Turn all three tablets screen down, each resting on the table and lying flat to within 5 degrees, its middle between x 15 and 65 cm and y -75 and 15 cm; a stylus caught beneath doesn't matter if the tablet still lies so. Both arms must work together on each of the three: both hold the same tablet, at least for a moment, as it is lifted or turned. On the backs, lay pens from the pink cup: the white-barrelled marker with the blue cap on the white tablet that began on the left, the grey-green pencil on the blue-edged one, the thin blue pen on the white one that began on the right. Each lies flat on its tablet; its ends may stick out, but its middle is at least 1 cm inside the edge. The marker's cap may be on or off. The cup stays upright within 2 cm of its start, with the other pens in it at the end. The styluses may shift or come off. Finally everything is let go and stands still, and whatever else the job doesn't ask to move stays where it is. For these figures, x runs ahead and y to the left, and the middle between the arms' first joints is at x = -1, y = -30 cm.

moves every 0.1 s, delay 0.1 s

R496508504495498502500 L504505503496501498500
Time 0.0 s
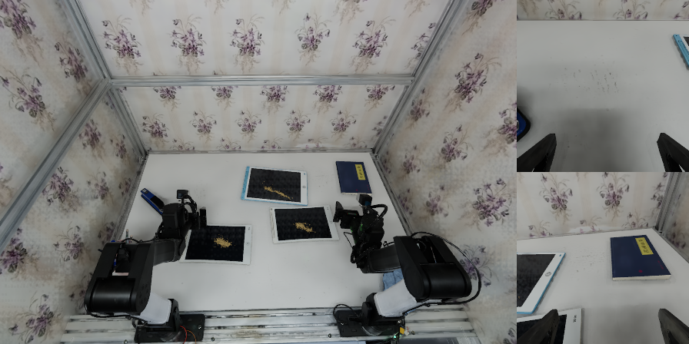C550 R590697379504522597600504495091 L441707378504550586600496498090

R492517508490497504500 L508509507491502496500
R488522517486495507494 L515510517487504493495
R484523524483494510494 L521508526485505491495
R481523527481493512493 L526506530483506489492
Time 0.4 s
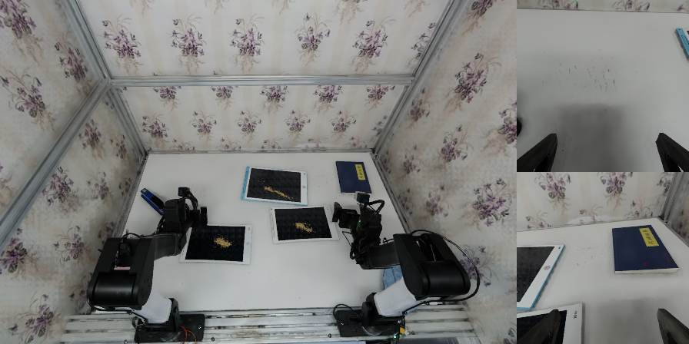C550 R588702383501533595600507497086 L444708383508557582600492497086

R478524527479493513500 L528507529481506489495
R476525524478493513493 L529507527480506488493
R475526521476493514495 L530508524479506488500
R473524517476494514493 L531509519478506488493
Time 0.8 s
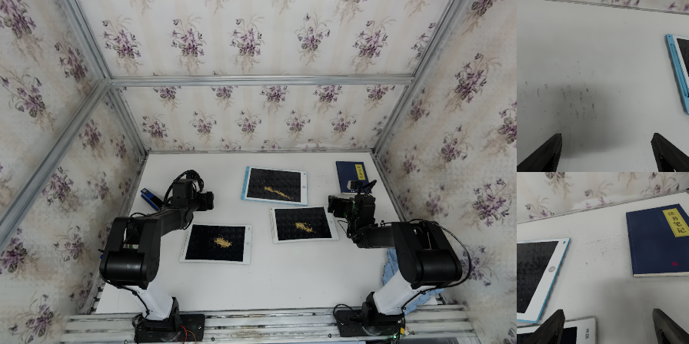C550 R584706392493546588599516500079 L451707395517566574598482494078

R473521514476494514495 L531509516477505489500
R472519510475495514493 L531508512477505489494
R473517507475495514495 L531508510477504489500
R473515504474496514493 L530508505476504489493
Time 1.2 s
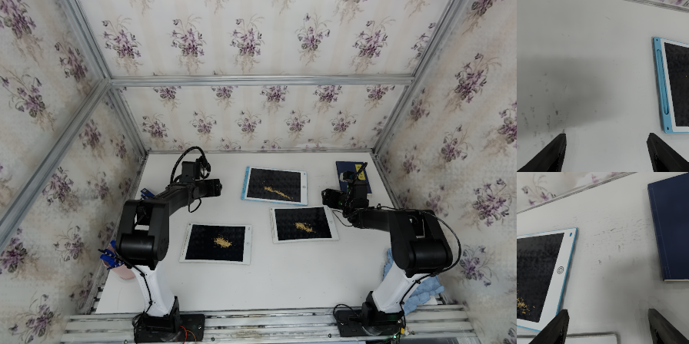C550 R578709399482561577596529500071 L459707405527574561596471493071

R473514500474497514495 L530508502476503489495
R473512497473498514493 L530507498475503490493
R474510494473498514495 L530506495475502490495
R474506491473499514493 L530506491475502490493
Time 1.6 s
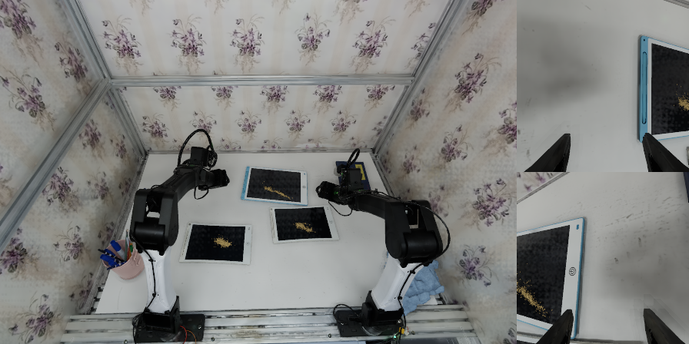C550 R570711403471574560591541493061 L469706411537581545592461496061

R474504488472499514495 L529506488474502490495
R474501486472500514493 L528506484474501491493
R474499484472500514495 L528505482473501491500
R476498483473501513494 L527504479474500491494
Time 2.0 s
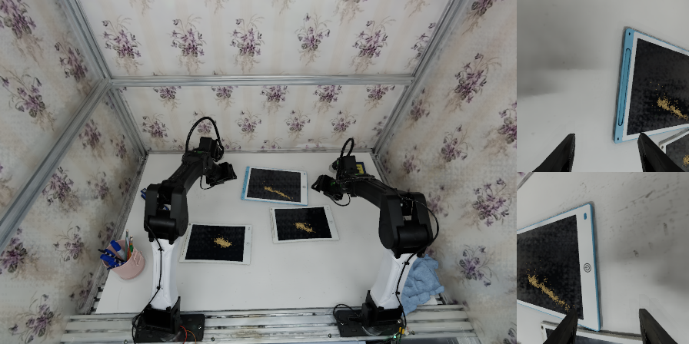C550 R565709404462581544585549483053 L478706412544585529588453503052

R476497483474501512500 L527503480475500491500
R478500487478501510495 L523508481479500493495
R479503490482500509500 L521511485483500494500
R483509492487500506500 L516517487487500495500
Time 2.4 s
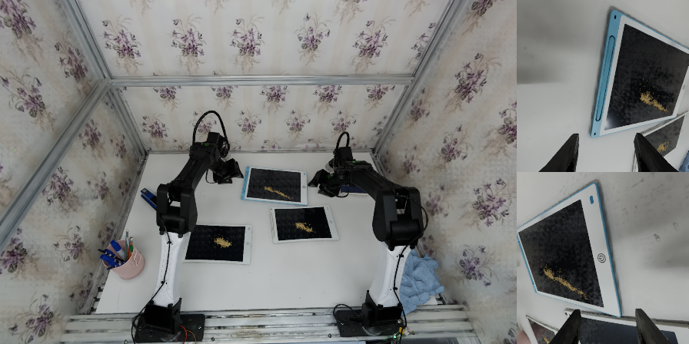C550 R560707403455584530580553472047 L485706412550585517585448510046

R487512494491500505500 L512518491490500496500
R489512496494500503500 L508517494493500497500
R491509498496499503500 L506514496495501498500
R492509499497499502500 L505511496496501498500
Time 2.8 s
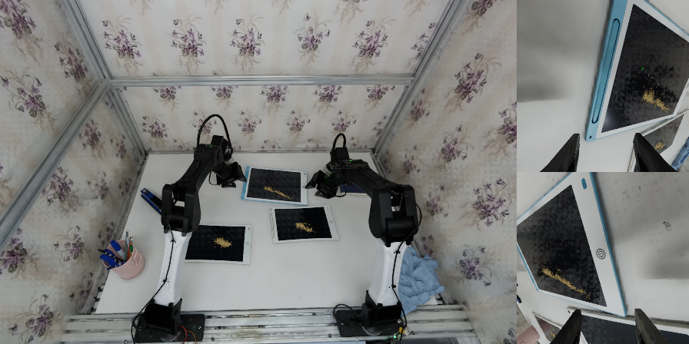C550 R558710402453585525579553468047 L487710410551585512584448514046

R492510499497499502500 L505511495497501498500
R493510498498499502500 L505511495497501498500
R492511498498498502500 L505514493496501499500
R493510497498498502500 L505511493496501499500
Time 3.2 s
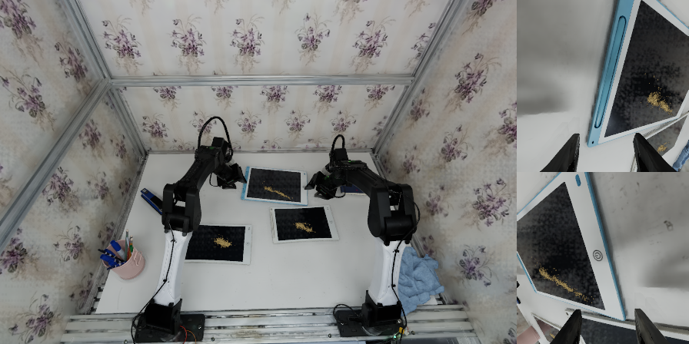C550 R558712403453584525578553468047 L487712410551585512584448514046

R493510496497498501500 L504509493496501499500
R493509495497498501500 L503508493496501499500
R493508495497499501500 L502508493496500499500
R494508495497499501500 L502508493496500499500
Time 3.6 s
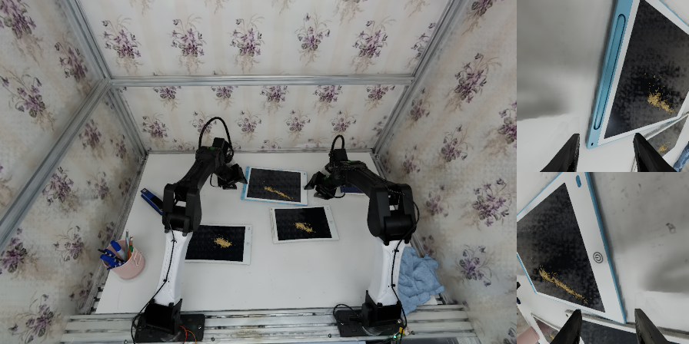C550 R557712403453584525578553468047 L488713410551585512584447513046

R494508495497499501500 L502508493496500499500
R495507496497499501500 L503504495497501499500
R497505497 L503503496497501499500
R498502498 L502502497
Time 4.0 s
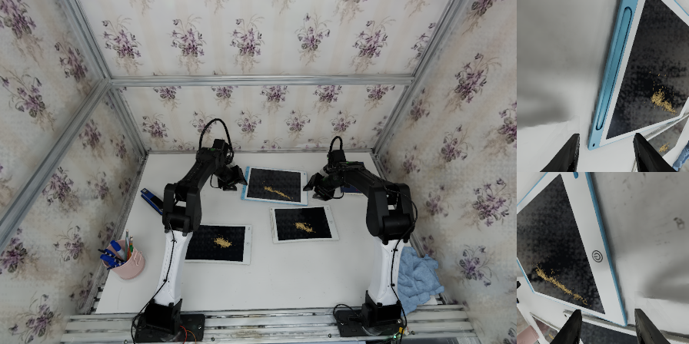C550 R556714402452585523578553468047 L488714409552585510584447514046

L501502498
hold
L500497501
L500496502
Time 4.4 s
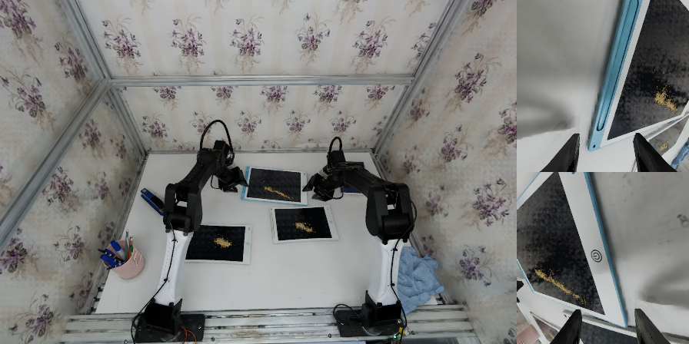C550 R556714402452584523578553468047 L488715408552585508584447515046

L500498501
hold
hold
hold
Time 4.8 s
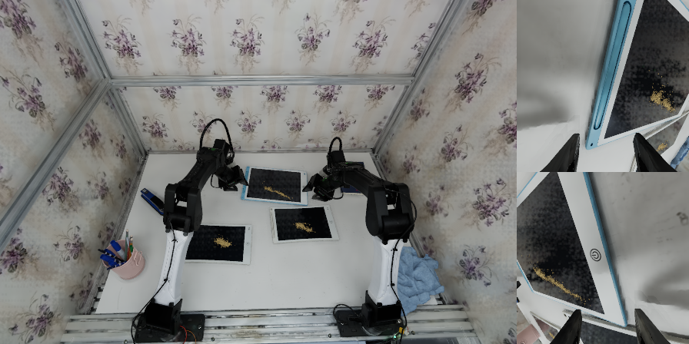C550 R556715401452585522578553467047 L489714409552585509583447515046

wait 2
R499499501501499500500 L501504500501500500500
R498499502502499500500 L502506501502499500500
R497502502 L502509500
R497505503 L503505502
R498509503 L503501506504499499500
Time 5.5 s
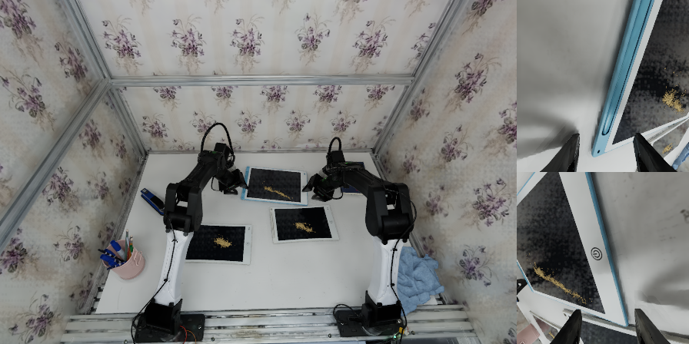C550 R555714402451585522578553468047 L489718408553585507583447515046

R500514503 L501506504503499500500
R500517502 L501509502
R499517501 L501513500
R496512502 L503514499
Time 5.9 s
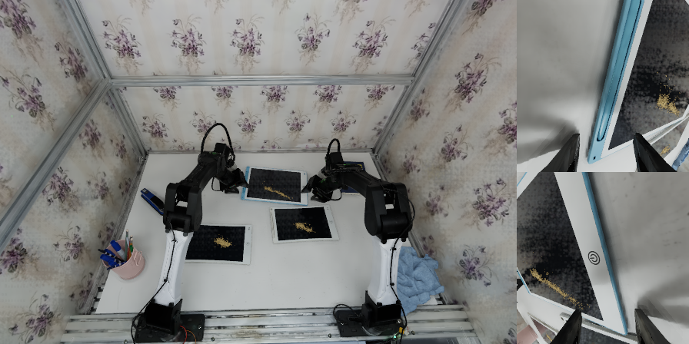C550 R555717402451584522578554469047 L490718409554583510582445514046

R493510502 L505516497499498502500
R487509501500500502500 L511515495498499502500
R483509500500499503500 L517515492497501501500
R484509499500498503500 L519515490496502500500
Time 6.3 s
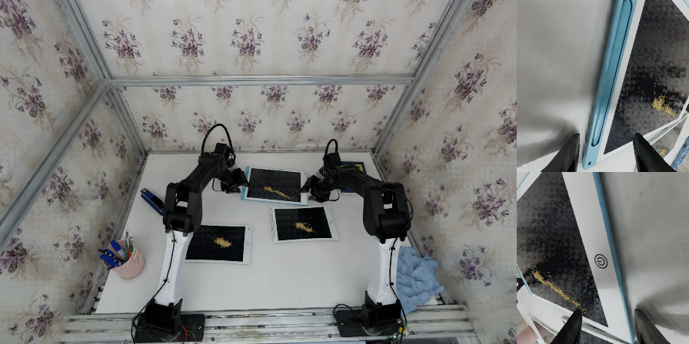C550 R552717403450583524578555470047 L492718410556582512581443513046

R483508499500497504500 L520514489496503499500
R482507498500497504500 L521513488496503499500
R480506498500496505500 L523512487496503498500
R480505498500496504500 L523510487496503498500
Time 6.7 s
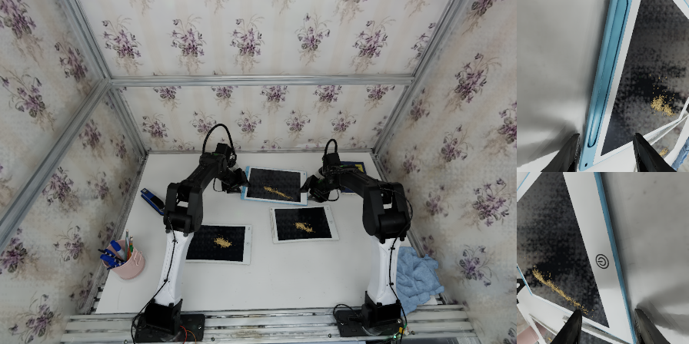C550 R552717403450583524578555469047 L492718410556582512581443513046

R480503497500496504500 L523508486496504498500
R480500497500496504500 L523506486495504499500
R480498496499496504500 L523503486495504499500
R480493496499496505500 L523499485495504498500
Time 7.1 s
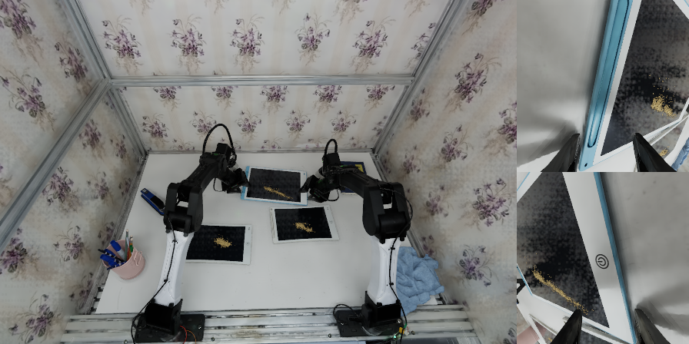C550 R552717403450583524578555469047 L492718410555583512582444514046

R480489495499496505500 L523495484495504497500
R477480496500495506500 L527485484495504495500
R473470497501494507500 L530474483495505494500
R474463500502495507500 L530467488497505493500
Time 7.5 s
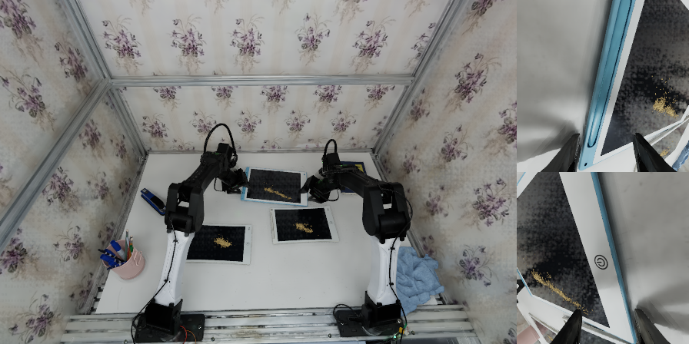C550 R552717401451585521578553467047 L492717407553585508583447516046

R474458504504495508500 L529462492499505492500
R474460505505494508500 L530465496501505492500
R474461507507494508500 L531471498502504491500
R474466504508493508500 L531479495503504491500
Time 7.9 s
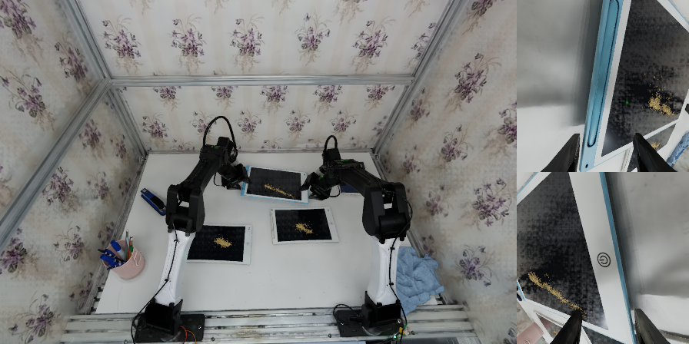C550 R552713402451585520578552466047 L492710409552585509583447515046

R473470500508493509500 L531484491503503490500
R473472495508492509500 L530484485503502491500
R473472491508491509500 L530474482505501490500
R474471488509490509500 L530461482508501490500
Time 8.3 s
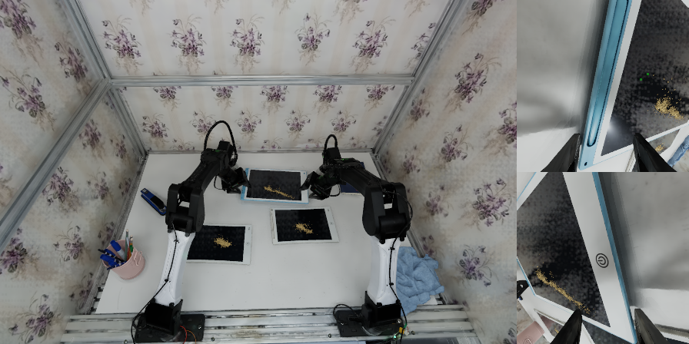C550 R552713400452586518579551465047 L492717405551586505584449520046

R474469489510490509500 L530456484510501489500
R474469489510489509500 L529459485510501489500
R473470490510489509500 L528464485509501489500
R473471489510489510500 L527467484508500490500
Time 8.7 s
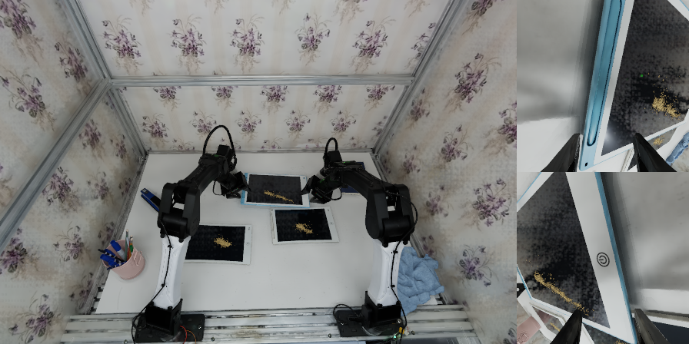C550 R552712395452586516580551468047 L492713398552585508583448521046

R473472488510489510500 L527468484508500490500
R473471488510489510500 L527468484508500490500
R473471489510489510500 L526468485508500490500
R473471489509489511500 L525468485508500490500
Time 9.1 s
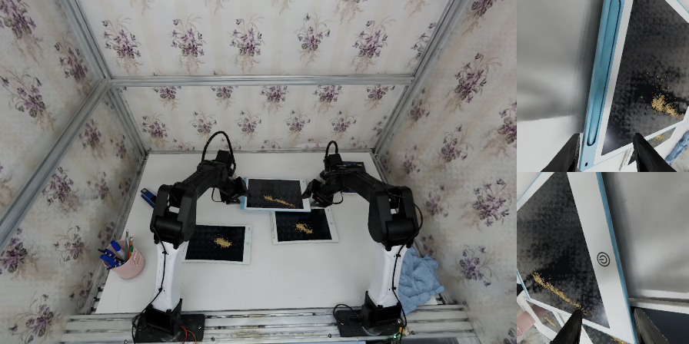C550 R552712391452586515581550470047 L492713392551585510582448524046

R473472488509490511500 L525468485508500490500
R473472487509490511500 L525468485508500490500
R473472486508490511500 L524469485508500490500
R472473487508489511500 L524469486509500490500
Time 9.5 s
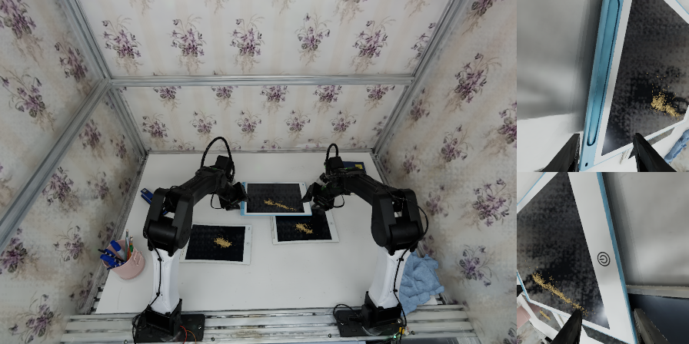C550 R552712386452587513582550473047 L492712385551585511581448527046

R472474487508489511500 L524469486509500490500
R473474485508489512500 L524470487509500490500
R473474484507489512500 L524470487509500490500
R473475484507489512500 L523469488510500490500
